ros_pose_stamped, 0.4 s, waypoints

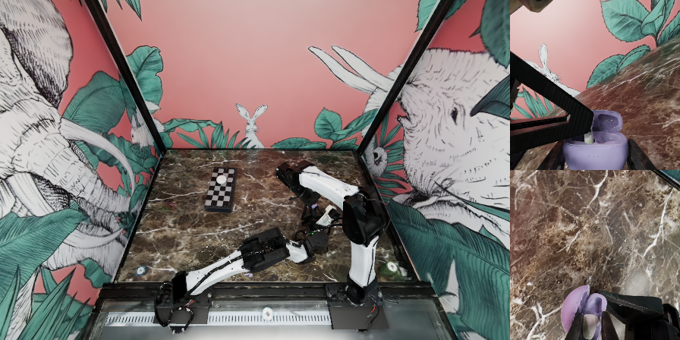R 340 -195 123, 18 -55 -82, -84 -51 16, 14. L 324 -195 88, 100 2 6, 5 -83 -56, 49. Camera -121 62 880, 63 -1 -77, -1 -100 1
right_pose: {position: {x: 0.3397, y: -0.1946, z: 0.1234}, orientation: {x: 0.843, y: -0.445, z: 0.217, w: 0.210}}
right_gripper: {position: 0.0135}
left_pose: {position: {x: 0.3244, y: -0.1949, z: 0.0878}, orientation: {x: -0.658, y: 0.195, z: -0.694, w: 0.219}}
left_gripper: {position: 0.0490}

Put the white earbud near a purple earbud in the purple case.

right_pose: {position: {x: 0.3370, y: -0.1919, z: 0.1172}, orientation: {x: 0.843, y: -0.448, z: 0.214, w: 0.208}}
right_gripper: {position: 0.0102}
left_pose: {position: {x: 0.3244, y: -0.1949, z: 0.0876}, orientation: {x: -0.658, y: 0.195, z: -0.694, w: 0.219}}
left_gripper: {position: 0.0073}
